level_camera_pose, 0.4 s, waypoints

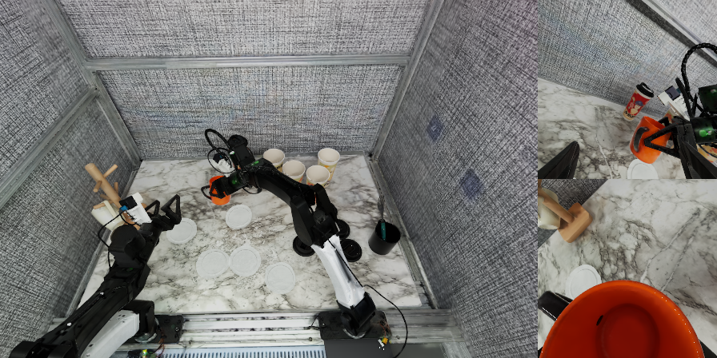R -195 732 602, -71 68 19, 54 36 76, 82. L -334 638 474, 16 -1 99, 87 -48 -14, 90. Camera 874, -1 75 66, 100 2 0
R451683401429568519554536576082 L417660369516499599587452486090

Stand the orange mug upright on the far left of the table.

R443694410437567539565518574075 L403666368507509599585447499087
